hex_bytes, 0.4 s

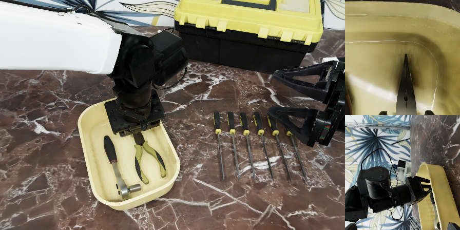R 170 298 278, -83 16 53, 17 99 -3, 81. L -85 439 317, -12 97 21, 92 3 38, 35. Camera 481, -1 78 63, 100 1 0

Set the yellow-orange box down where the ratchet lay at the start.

8008008008008008001E47B096C6168C580A8219D9
